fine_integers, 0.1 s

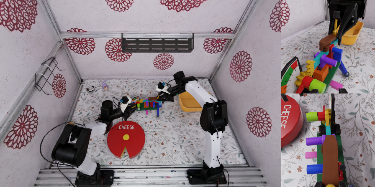R 428 -67 162, 0 79 -62, 100 1 1, 17. L 356 93 167, 50 -85 -17, -86 -51 -1, 22. Camera -129 61 885, 64 -1 -77, -1 -100 0
42768,-6678,16186,-16683,-16915,-8249,1721,35616,9257,16747,17481,-10088,14776,2228

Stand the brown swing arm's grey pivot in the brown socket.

42051,-6894,16174,-16672,-16546,-7871,192,35615,9258,16772,17469,-10093,14793,2302
